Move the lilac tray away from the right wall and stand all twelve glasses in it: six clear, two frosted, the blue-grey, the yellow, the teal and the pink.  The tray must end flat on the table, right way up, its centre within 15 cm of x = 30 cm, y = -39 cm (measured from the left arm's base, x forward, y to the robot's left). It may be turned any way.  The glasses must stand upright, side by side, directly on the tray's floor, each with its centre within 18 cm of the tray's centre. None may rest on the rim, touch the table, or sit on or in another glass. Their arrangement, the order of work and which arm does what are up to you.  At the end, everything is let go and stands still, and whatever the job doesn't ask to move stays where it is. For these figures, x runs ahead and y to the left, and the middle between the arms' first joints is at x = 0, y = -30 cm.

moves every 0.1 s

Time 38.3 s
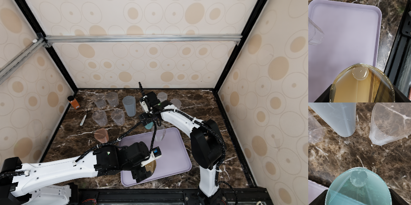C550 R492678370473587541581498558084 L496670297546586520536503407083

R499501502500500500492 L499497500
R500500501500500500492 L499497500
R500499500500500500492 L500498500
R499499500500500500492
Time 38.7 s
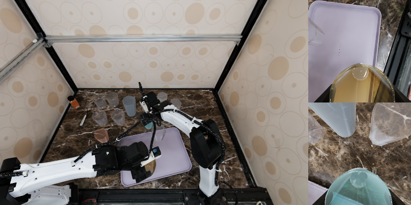C550 R492679370473587541581498558079 L496670297547586521536503407083

R499500500500500500495
R500499500500500500506
L500502500
L500504500
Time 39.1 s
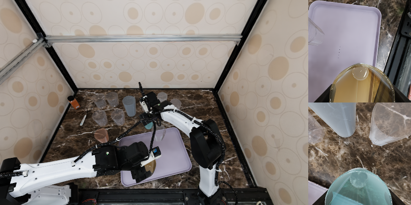C550 R492679370473587541581498558079 L496670297547586521536503407083

L500504500500500500514
L500503500500500500511
L501501500500500500508
L500502500
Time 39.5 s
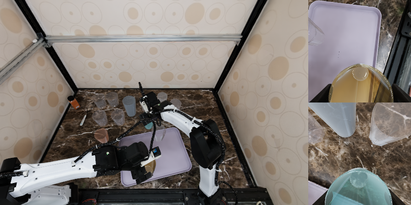C550 R492679370473587541581498558079 L496670297547586521536503407092

L499503500
L499502500
R503495497498500499500 L499503500
R505491493496500498500 L499502500
R505482492496500497500 L494498498498499503500
R504474493497500498500 L489493497497499506500
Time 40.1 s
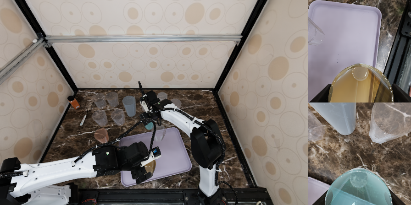C550 R493676369474589539581498558079 L496670297546586520536503407092

R504466494498499498500 L487481497497497506500
R505463493 L488468499498496505500
R505460492 L488460502499493503500
R506460491498499499500 L485458504499490503500
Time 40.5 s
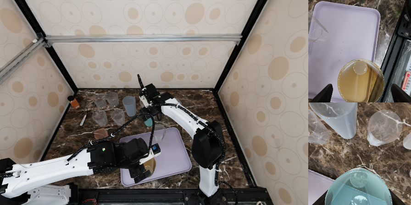C550 R493665369474589538581498558079 L494661297544587520538502408092

R506459490498498499500 L480460509500488502500
R506460489497498498500 L476463512500487502500
R505461486497498498500 L470472517500486501500
R505465484497498498500 L466478524501484500500
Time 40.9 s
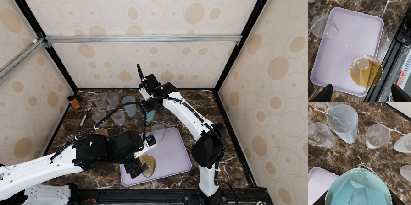C550 R493651369473588540581498558079 L490650301543586526548502412092

R506469481498498498500 L463489527501482500500
R504470479498498499500 L463496527501482500500
R501472475500498500500 L462507525500481501500
R498471472502498501500 L461514524499481502500
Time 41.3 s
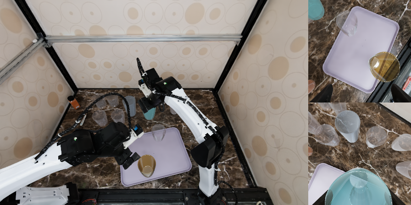C550 R494643365473588538580499560079 L479648309539585534563502422092

R499477466503498502500 L463517524499481501500
R502475462504499503500 L465516525500481500500
R507479458505499503500 L466515525501481500500
R508482461505500503500 L467514525501481500500
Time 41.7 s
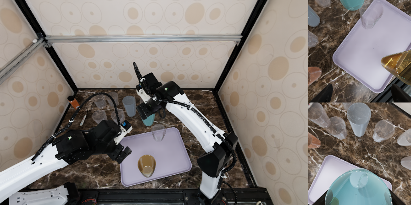C550 R493641353472589537578499562079 L467654315531586539576502436092

R511489462504500503500 L467514526501481500500
R513491465504499503500 L466514526501481499500
R517492467504499502500 L466514526502482499500
R518491468504499502500 L467514525502483500500
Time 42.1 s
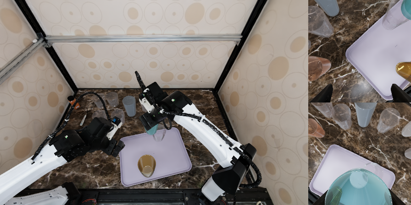C550 R498641341471589535577500564079 L455660322523586544587501451092

R520492469505499502500 L468513525502484500500
R523494470504498502500 L468513526502485500500
R524495473505498503500 L467514526502486500500
R524496477505498503500 L467514525502488500500
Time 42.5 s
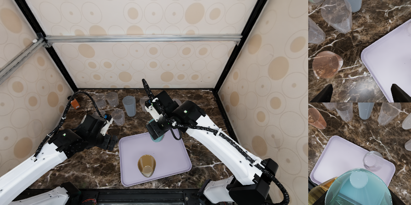C550 R505641331470589536576499565079 L444665330515586548595502468092

R520503482506498504500 L468514524502490500500
R517509486506497504500 L469514523501492500500
R511517492506497504500 L473514521500495500500
R507521497506497504500 L476515518500497501500
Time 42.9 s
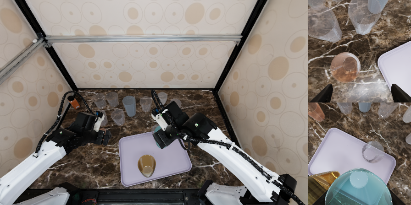C550 R512647325469588537575499566079 L433669336509586551598502480092

R501524501506498504500 L481514514
R498526503506497504500 L483513511499501501500
R496526505505498504500 L485511510498501501500
R496524506505498504500 L487510508497500500500
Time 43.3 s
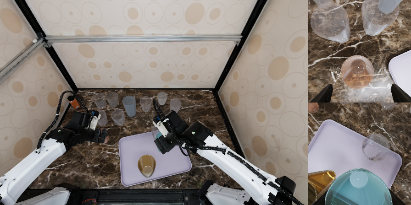C550 R513659324470588536575498566079 L427672340507586550598503482092

R496513506505498504500 L491509504
R496509505505498504500 L495506502
R496507505505498504500 L499505501
R497508503504498503500 L500505500
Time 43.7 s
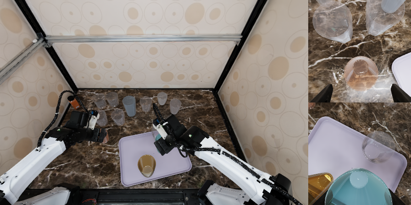C550 R513665325469588536575499566079 L425673340507586550598502482092

R497507503503498502500 L499505500
R497505503503498503500 L499505500
R497506503503499502500 L499504500
R498506502502499502500 L499502500
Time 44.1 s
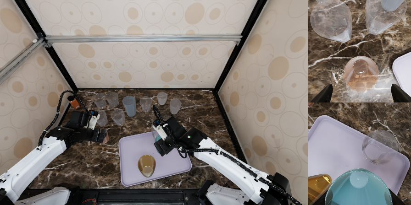C550 R512668326469588537575499567079 L425674340507587549598502482092

R498506502
R498507502502499501500
R499509501
R500507500
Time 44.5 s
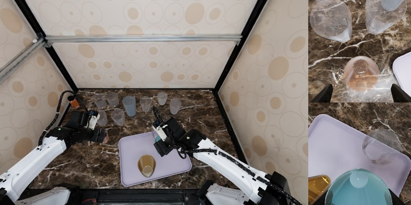C550 R512670326469588537575499567079 L425674340507587549598502481092

R500504501
hold
hold
hold
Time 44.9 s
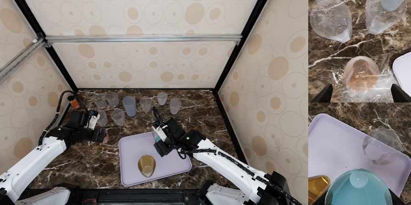C550 R512670326469587537575499567079 L425674340507587549598502481092

hold
hold
hold
R500498500
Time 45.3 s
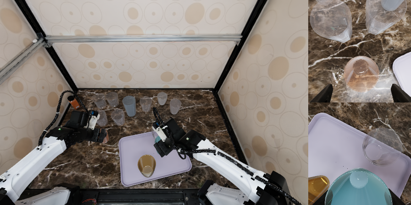C550 R512671326468587537574498567079 L425674340507587549598502481092

R500497500
R500497499
R500498499
hold
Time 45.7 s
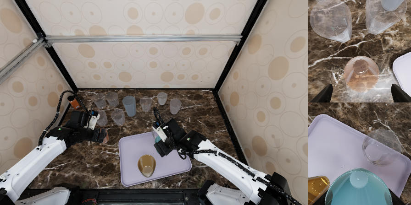C550 R512671326468587538574498567079 L425674340507587549598502481092

hold
hold
R497504503502500502500 L502507509503500500500
R494508507504499504500 L504513518507500499500
R497516504502499502500 L504524519506500499500
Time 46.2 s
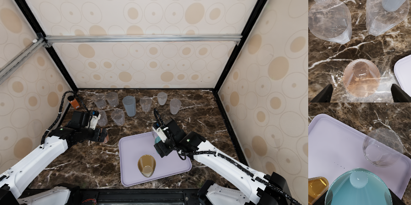C550 R512673326467586539574498567079 L426678342507587549598502481092

R500520500500500500500 L504529517504500500500
R500513500 L503524511501500500500
R499507501 L501519506500500500500
R498501503 L501509503
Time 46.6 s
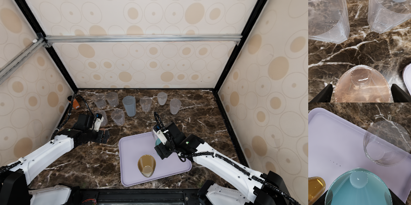C550 R512677326467586538574498567079 L426686344507588547598502481092

R498501502 L501504502
R499502502 L501501502
R499502501 L501501502
R500504500 L500502501501500500495
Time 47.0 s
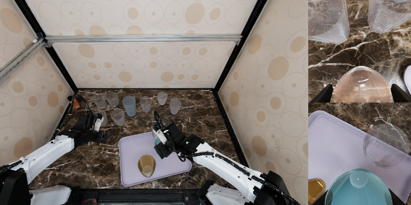C550 R512676326466586539574498567079 L426687344507587548598502481092

R500506500 L500501501501500500495
R501506500499500500515 L500501500500500500492
R500505500500500500515 L500500500500500500492
R500503500500500500510 L500500500500500501492
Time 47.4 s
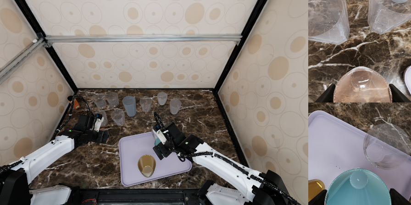C550 R512677327466585540574498567093 L426687344507587548598502481081

R501503499 L500500500500500501492
R502503498 L500500500500500500492
R502503498 L501500500500500500492
R502503498 L501501500500500500492
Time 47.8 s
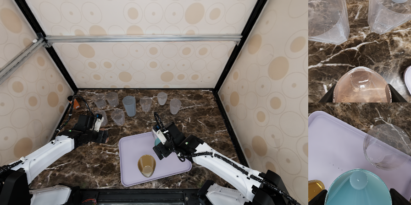C550 R512677327466585540574498567093 L426687344507587548598502481074

R502502498 L500500500500500500495
R502502498 L500500500500500500495
R502502498 L500500500500500500506
R501502498 L501501500
R505497494497500497500 L500496494497500501500
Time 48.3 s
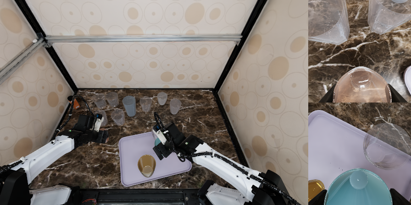C550 R512678326466585539574498567093 L426687344507587549598502481074

R509492491495500495500 L499491488494500501500
R507479494496500497500 L503480486494504501500
R502463500 L508469486495508501500
R500454509501502501500 L518460489499515500500
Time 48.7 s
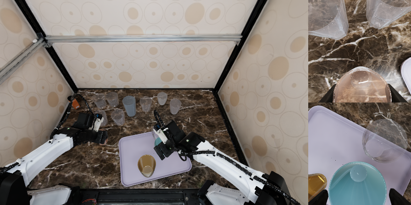C550 R513673325469588536574498567093 L427683342507590544598503479074

R502453514502504502500 L526456491502522499500
R507465524501506501500 L530463489502526499500
R511477531500507500500 L530470488502527499500
R512490537500507500500 L530476487502527498500
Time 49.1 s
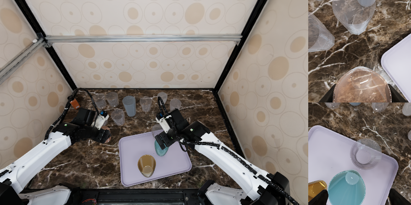C550 R516663334471587541580498561093 L435674340517589542590503457074

R511494539501507501500 L530478487502527498500
R510494541503508501500 L530478488503527498500
R508492545504508502500 L530478489503527498500
R507491547505509503500 L529481489503527498500
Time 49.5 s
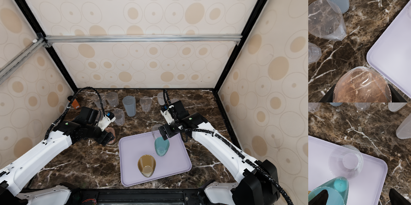C550 R522666345477588541586498551093 L443671337528588538577503437074

R509491548505510503500 L528484488502527498500
R509492547505510502500 L528487487501527498500
R510492547505511502500 L528488487500527498500
R510493547505511502500 L528488488501527498500
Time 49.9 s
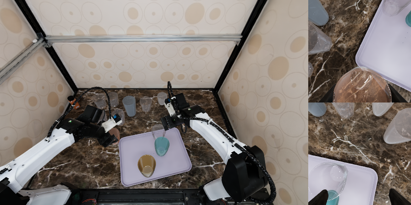C550 R526668358481588543591499542093 L450669334536588530560503420074

R512494546504512502500 L527488488501527497500
R512493547504512501500 L527489487501527497500
R513494547504512501500 L527490486501528497500
R513494546504511501500 L528490485500528497500
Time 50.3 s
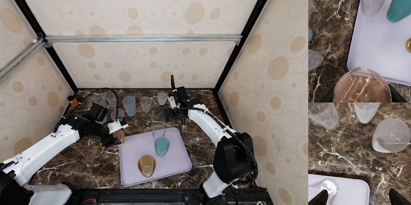C550 R530669370486589544595499532093 L457669331542588521539504408074

R514495545503510501500 L527491485500528497500
R514495545503509500500 L527491485500527497500
R514496544503508500500 L526492484500527497500
R513497538502507500500 L527493484500527497500
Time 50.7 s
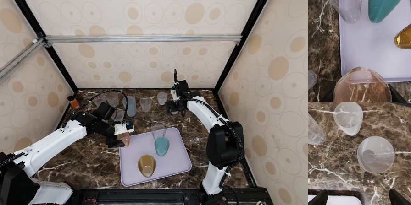C550 R535670383489588547597499525093 L465669329546588510515504401074

R512498533501505500500 L527494484499527497500
R510497527501504500500 L527495483499527497500
R508496523 L527496482499526496500
R507496519 L528497482498526496500
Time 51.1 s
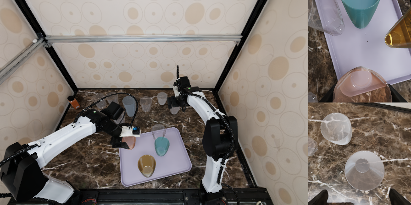C550 R538671392491588547598499521093 L472671326546589499490505401074

R506495518502501500500 L529498482498525496500
R504496513 L532500482498525497500
R502495508 L533501481498523497500
R500494506 L524498484497517497500
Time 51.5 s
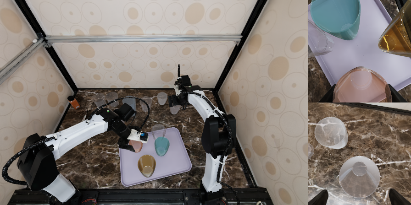C550 R539672394491588548598499519093 L482674323545589489468505405074

R499493506 L521498486497513497500
R499494505 L518497487497510497500
R499494505 L519498488497509497500
R500495504 L518499488497506497500
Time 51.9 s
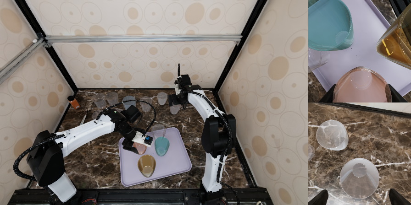C550 R539670395491587549598499520093 L487677320543589485460504409074

R500498503 L516499490497504497500
L514497492497502496500
L512498493497501497500
L509499493496500497500
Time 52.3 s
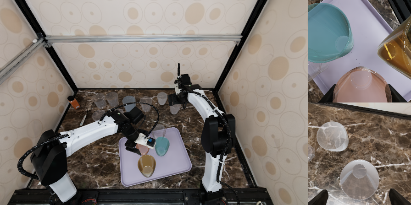C550 R539670396491587549598499520093 L490678320544588485457506410074

L506501491495501498500
L504504490495501499500
L503504489494501499500
L502502489494501499500
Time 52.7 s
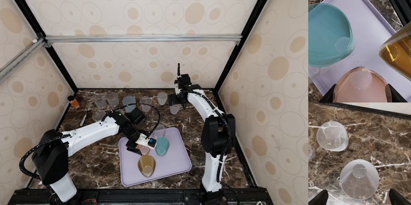C550 R539670396491587549598499520093 L491679320544588485457506410074

L502500490494500499500
L502498490495500499500
L501498490495500499500
L501498489494501499500
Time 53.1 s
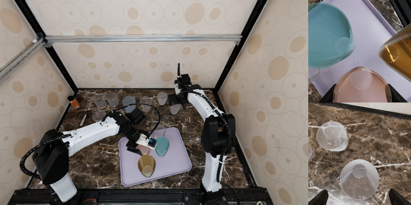C550 R539670396491587549598499520093 L491679320545588485457506410074

L501498490495501499500
L500498492496501500500
L500499495
L499499498
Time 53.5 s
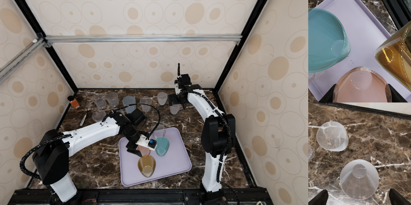C550 R539670396491587549598499520093 L491679317545587481457503410074

hold
hold
L501499502
L501499502
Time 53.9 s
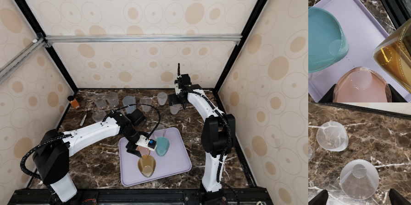C550 R539670396491587549598499520093 L491679317544587480457501410074

L501498503
L501498502
L501498502
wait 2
R499507507502500500500 L503506504502500498500
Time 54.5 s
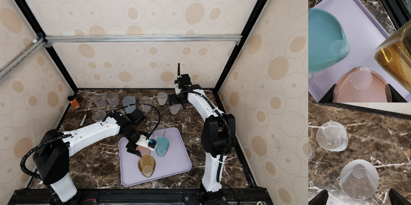C550 R539670396491587549598499520093 L491679317545587480457502410074

R498514513504500500500 L505512507504499497500
R498525516504500500500 L502519504502499499500
R498536514501500500500 L496525498499500502500
R499538507498500500500 L495520497
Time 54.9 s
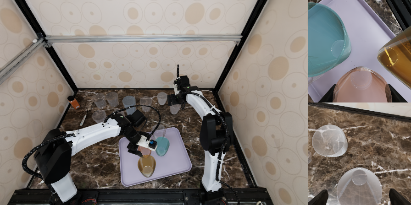C550 R538676400491586551598499520093 L492683318546587481457504410074

R500533502497500499500 L496514498
R500521499 L497508499
R500512499 L497506499
R500509499 L497506498
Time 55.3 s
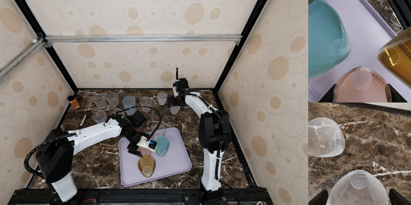C550 R538680400491586550598499520093 L492684318546587481457503410074

R500510498 L497506498
R500510497499500500495 L497508498
R500508497499500500495 L498508499
R500504499499500500492 L499506500500499500514
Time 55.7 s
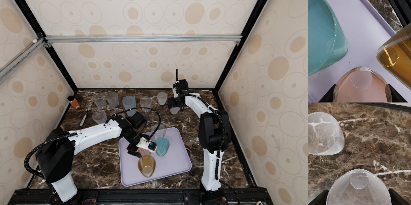C550 R539682400491587549598499520087 L491686317545587481457502410076

R499501501500500500492 L499503501501499500510
R499501501500500500492 L499502501500500500506
R499500501500500500492
R500500500500500500492
